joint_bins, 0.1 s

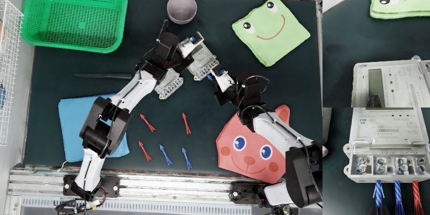R joints 16 106 47 12 -16 -16, 401 -131 38, 55 46 -69, 64 -76 0, 5. L joints -29 134 93 4 21 16, 510 -39 64, 48 -66 -57, -81 -58 -1, 0. Camera 175 59 940, 13 1 -99, 4 -100 0

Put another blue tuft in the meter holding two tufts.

128 129 129 128 128 128 0 128 128 128 128 129 129 0
